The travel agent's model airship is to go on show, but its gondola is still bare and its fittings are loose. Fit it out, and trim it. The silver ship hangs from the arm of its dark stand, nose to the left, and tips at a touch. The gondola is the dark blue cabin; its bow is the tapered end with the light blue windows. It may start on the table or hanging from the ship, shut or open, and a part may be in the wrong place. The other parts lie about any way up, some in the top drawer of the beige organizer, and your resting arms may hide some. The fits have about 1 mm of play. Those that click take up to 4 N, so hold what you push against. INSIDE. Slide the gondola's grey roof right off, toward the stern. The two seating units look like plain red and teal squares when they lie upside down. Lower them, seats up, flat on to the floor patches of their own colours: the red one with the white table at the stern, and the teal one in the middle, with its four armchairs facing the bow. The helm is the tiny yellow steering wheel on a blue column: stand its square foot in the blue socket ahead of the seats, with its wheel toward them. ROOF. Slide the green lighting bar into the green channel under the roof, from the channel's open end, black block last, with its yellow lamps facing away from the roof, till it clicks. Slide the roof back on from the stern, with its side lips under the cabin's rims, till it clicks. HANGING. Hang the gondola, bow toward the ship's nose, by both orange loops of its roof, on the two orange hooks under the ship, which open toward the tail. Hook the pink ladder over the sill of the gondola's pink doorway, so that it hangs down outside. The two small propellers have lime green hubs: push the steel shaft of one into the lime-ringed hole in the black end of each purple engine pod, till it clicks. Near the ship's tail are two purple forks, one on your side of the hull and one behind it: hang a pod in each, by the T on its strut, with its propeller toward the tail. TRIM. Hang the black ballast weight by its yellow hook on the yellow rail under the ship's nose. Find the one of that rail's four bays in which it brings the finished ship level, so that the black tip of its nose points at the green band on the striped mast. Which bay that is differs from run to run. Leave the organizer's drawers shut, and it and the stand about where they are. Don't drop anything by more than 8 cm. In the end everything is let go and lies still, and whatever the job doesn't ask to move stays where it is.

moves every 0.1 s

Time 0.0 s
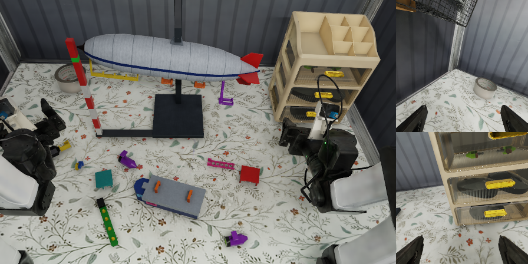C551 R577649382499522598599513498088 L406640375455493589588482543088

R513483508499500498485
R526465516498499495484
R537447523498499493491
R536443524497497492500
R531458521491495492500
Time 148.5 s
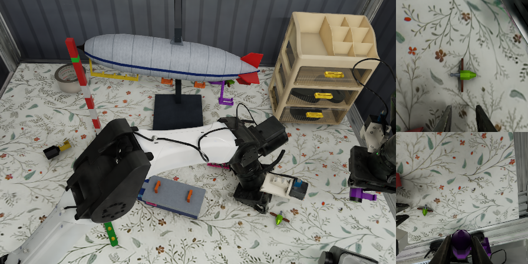C551 R589638328503599516597501476021 L551671327546585475454499411027

L510508500
L510507500
L510503501
L509499502
L507497503
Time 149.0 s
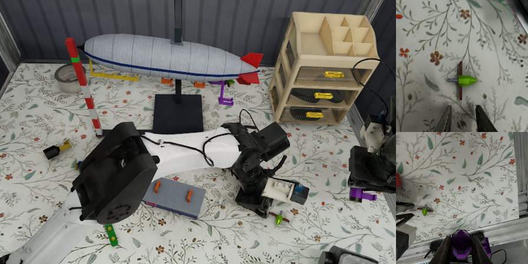C551 R589638328503599516597501476021 L552675326546585474454498411027

L506497504
L506497503
L505498503
L504498502
L502500501
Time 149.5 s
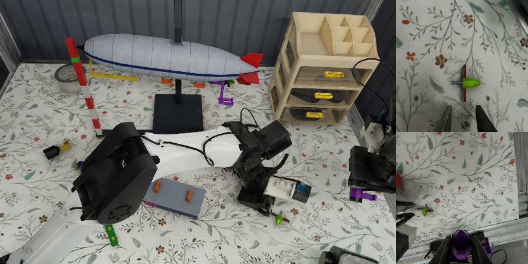C551 R589638328503599516597501476021 L553674327547585475454500411027

hold
hold
hold
L501502499499500501500
L503504498
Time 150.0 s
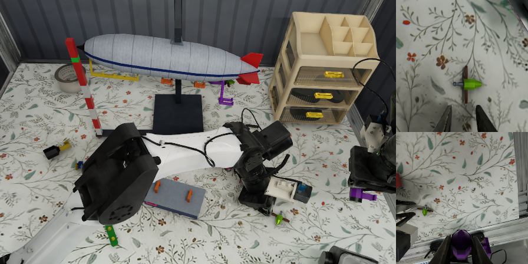C551 R589638328503599516597501476021 L554674327547585476454500411027

L503506497
L501508495
L501508494
L502506496
L502504497
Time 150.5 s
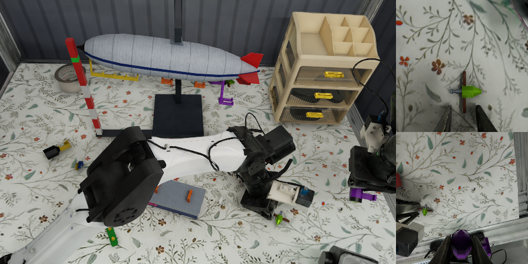C551 R589638328503599516597501476021 L555676325546585475454499411027

L501502499
hold
hold
hold
L500500501500501499473
L500500501500501499473
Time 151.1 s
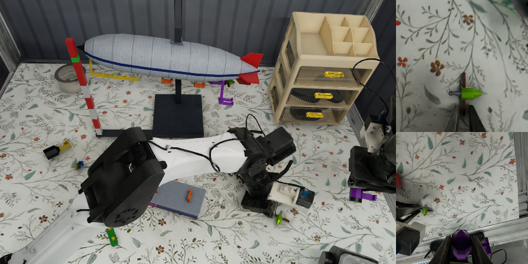C551 R589638328503599516597501476021 L556677325546585475454499411006

L500500500499501500490
hold
hold
L498500499
L498500498
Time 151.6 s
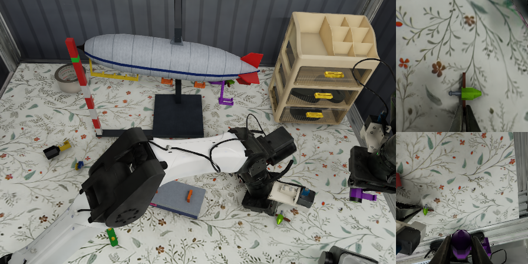C551 R589638328503599516597501476021 L556677325546585475454499411002

L498500498
L499500498
hold
hold
hold
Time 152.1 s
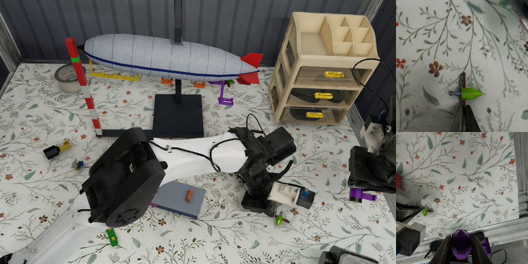C551 R589638328503599516597501476021 L556677325546585473453498412002

hold
hold
L500490500
L500479500
L495472499499499494498
L489468497497499488498
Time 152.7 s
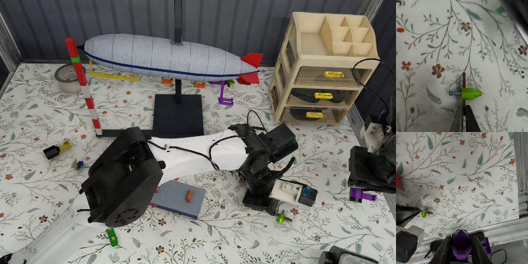C551 R589638328503599516597501476021 L555675323546584472452497412002

R486503504499499508490 L482467494495498482498
R471506507498498516490 L486456500496497474498
R458509510498497523490 L493449504498496467498
R451510512498496526490 L497449504498496465498
R449511513498497528490 L497452502498497464498
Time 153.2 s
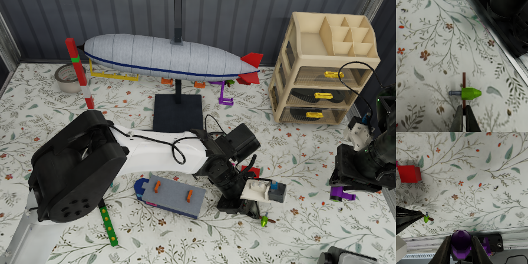C551 R580641329487598512597515479021 L544670320561572467455498411002

R448509515499498529490 L496453501497497464498
R448507517500498529490 L494453501497497465498
R447506518500498530490 L494450501498497464498
R461502515501499522490 L500453502500498471498
R464501515501500521490 L499454502501499473498
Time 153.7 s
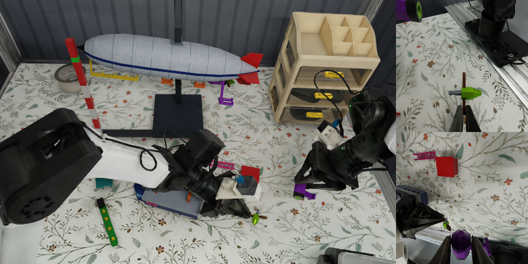C551 R562645333456589507587545481021 L538664319582545466459504409002

R467500514502499520490 L498455502501499474498
R466502513501499520490 L492459500500498476498
R474500510501499515490 L495464501501498481498
R477498510501499514490 L500467503502498485498
R480497510501499513490 L502469504503499489498
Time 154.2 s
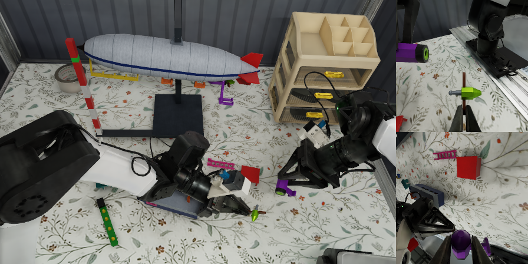C551 R553646336442581507579558481021 L537658318589529465462509408002

R480499508500499512490 L500474503503499491498
R481500507500499511490 L498479502503499494498
R483499506501499510490 L498480503503498494498
R484499506501499510490 L498483503503498495498
R484498506501499510490 L499490502502499497498
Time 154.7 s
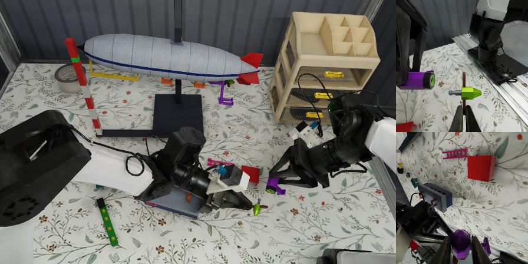C551 R549647337436576506574564480021 L537653318591525467463513408002

R484498506501498510490 L500498501
R487498505501498508490 L500503500
R491498504500499506490 L500503500
R493497503500499505490 L500503500
R494497502500499504490 L500503500
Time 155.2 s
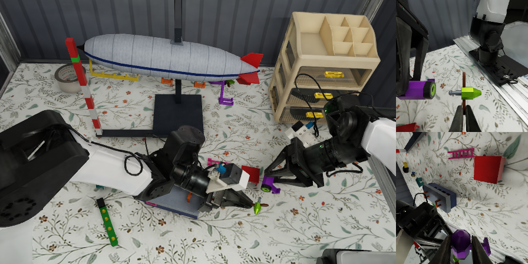C551 R547647338432573506571567481021 L537652319591523467463514408002

R494497502500499504490 L499503500
R494497502501499504490 L499503500
R495498502501499504490 L500503500
R497498502 L500503500
R498499501 L500502500
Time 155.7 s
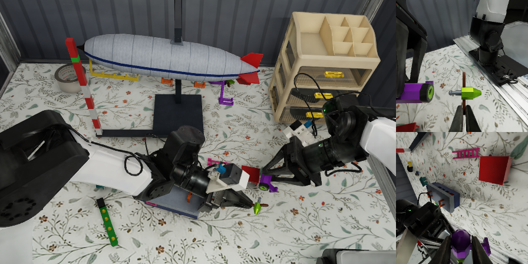C551 R545647338429571505569570481021 L537652319591524467463514408002

L500502500
L500502500
hold
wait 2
L501500503
L502499506
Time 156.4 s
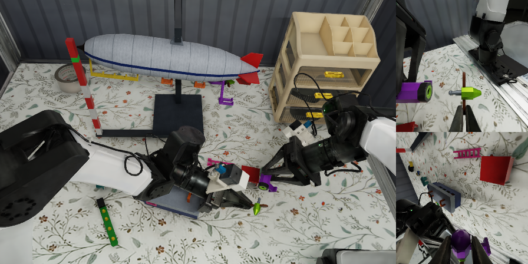C551 R545647338429570505568571481021 L537652319591524467463513408002

L504498509499499500498
L505496511
L506496510
L506498509
L505500509499500501498
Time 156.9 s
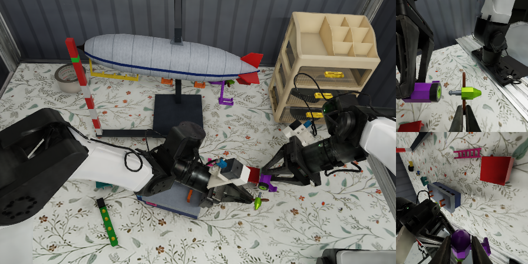C551 R545647338429570505568571482021 L538651321592524468464513408002

L505501508
L504500506
L503501503
L503502502
L503501502
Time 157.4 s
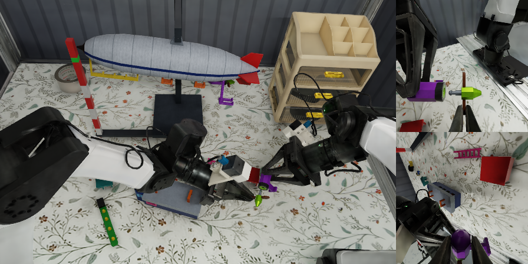C551 R545647338429570505568571482021 L538651323592525469465512407002

L503501502
L502501502
hold
hold
hold
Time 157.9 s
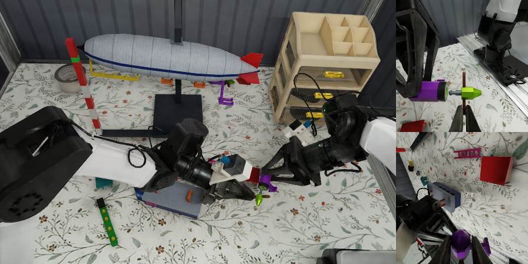C551 R545647338429570505568571482021 L539651323592525468465512407002

hold
hold
hold
hold
L501499500
L501499499
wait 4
L501499500
L502499502
L502499503
L502500504501500500498
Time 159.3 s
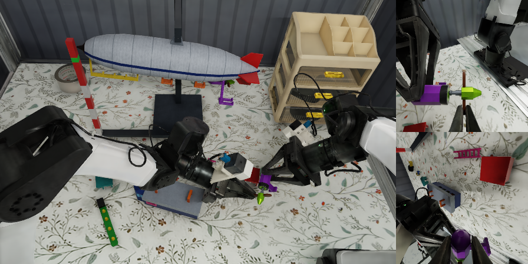C551 R545647338429570505569571482021 L539650324592524468464513408002

L502502505
L501502505
L501502505
L500501504
L499501504
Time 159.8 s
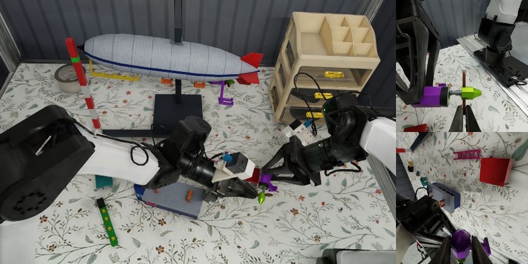C551 R545647339429571506569570483021 L540651324591524467463513408002

L499501504
L499501504
L499501504
L500501504
L500501503
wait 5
L501499502
L502498504
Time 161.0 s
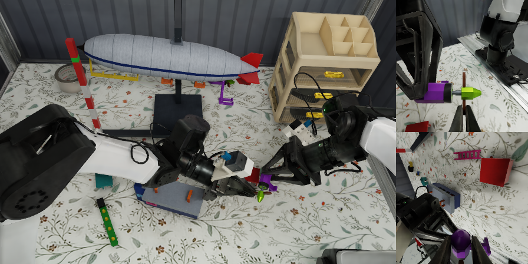C551 R545647339429570506569570482021 L540651325591525468464513408002

L503498506
L503499508
L503499509
L503498509
L503498510501499499498
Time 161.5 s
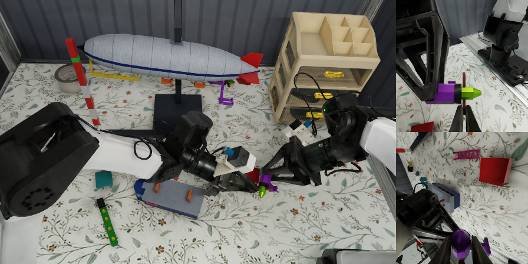C551 R545647339430571506569570483021 L541651328591525468464513408002

L502498509
L503498511
L504498512
R499500498 L504497511
R498499497 L503497510
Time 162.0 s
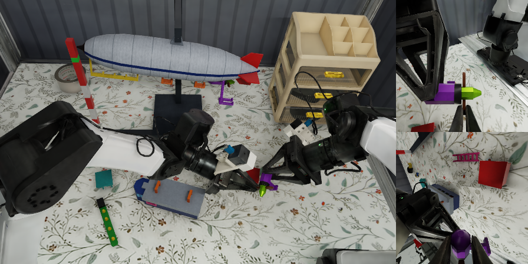C551 R546647339430571507569570483021 L541651328591525466462512408002

R498499497 L502496509502498499498
R498499497 L503496509502498499498
R498499497 L503496509502497499498
R498499497 L503496509502497499498
R498499497 L503496509502497499498
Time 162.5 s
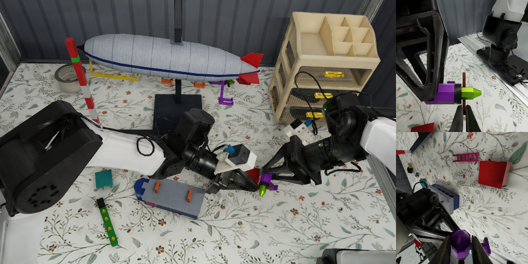C551 R546647339430571507569570483021 L541651328590525465461512408002

R498499497 L503496509502497499498
R499500499499500500490 L501498504501499500498
R500500500500500500490 L500500500500500500498
L500500500500500500517
L500500500500500500517
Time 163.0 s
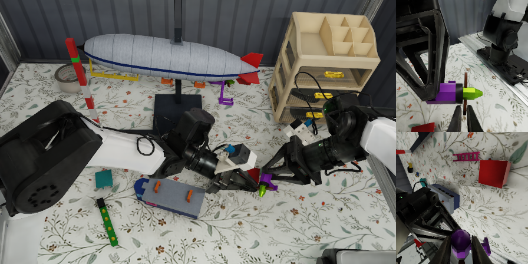C551 R545647339430571506569570482021 L541651329590525466462512408012

L500500500500500500513
R501501504 L499502498
R502501504 L499502498
R502501504 L499502498
R502501504 L499502498
R501501504 L499502498
R501501504 L499502498
R501501503 L499501498
R502501502 L495500499
R502501502 L490499501
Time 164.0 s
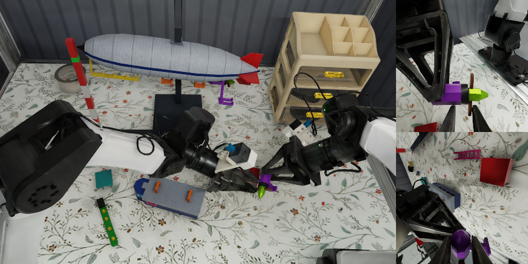C551 R545647339429570506569571483021 L541651330591525466463512408018

R502501501 L484498503
L479496503
R500500503504498492490 L469493502499501501500
R498500507508496486490 L462487501499500501500
R496498511511494483490 L455483494498497502500
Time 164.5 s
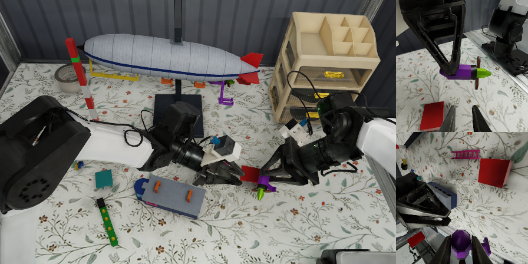C551 R544648338434575505575566488021 L532651335592527471467511406018

R499495517513496483490 L453484488497494504500
R501493521514497484490 L453489484496493505500
R502493521514498484490 L454493485495491507500
R501492520515498484490 L453496489495488508500
R501491521515498485490 L453499489494487509500
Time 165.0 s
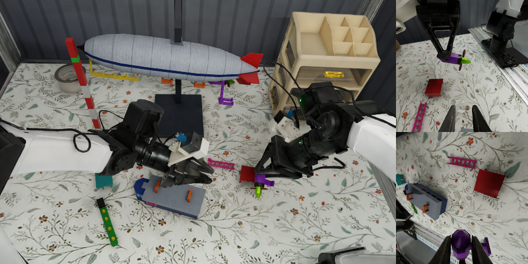C551 R542648341450586510586550503021 L515647333593531482479507403018

R501491522516498485490 L453499489494486509500
R501490523516498485490 L453501489493486509500
R500490523516498485490 L453503488492486509500
R500489524516498485490 L452504488492486510500
R500488524516498485490 L452505487491486510500
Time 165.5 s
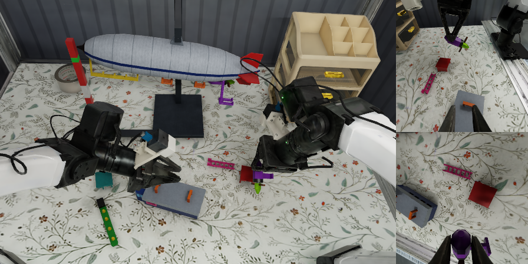C551 R541648344465592518593532516021 L497644332592538500498503400018

R500489524516498485490 L453506486491486510500
R499490525516498485490 L452509484490486510500
R499491525515498485490 L452511482490487511500
R499490525515498485490 L452511482490488511500
R498488527518497483490 L468512482491493508500
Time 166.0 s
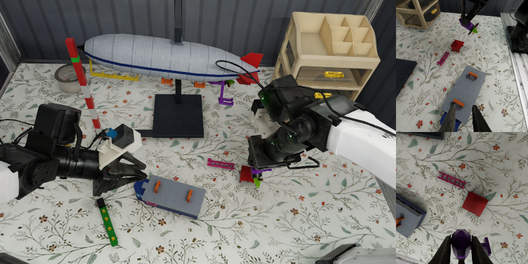C551 R540648347480594528596513525021 L480642332587546517519499402018

R497487528520495481490 L482513482492497506500
R497487530521494479490 L494513483493501504500
R498486531522494478490 L496511485495501503500
R498485532522494478490 L498509487496502502500
R497483532523494478490 L498507488497502501500
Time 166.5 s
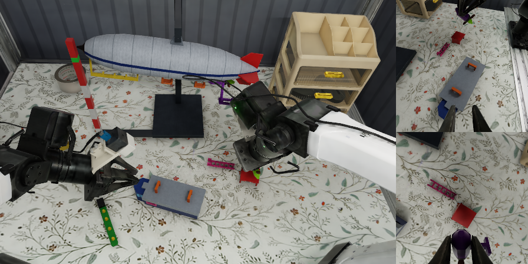C551 R537648352499590543591483537021 L477644329585550516522495402018

R497482532523495478490 L499505490
R496481532524495478490 L500502493
R496480531524494478490 L501500496
R496480531524494478490
R496481529523494477490
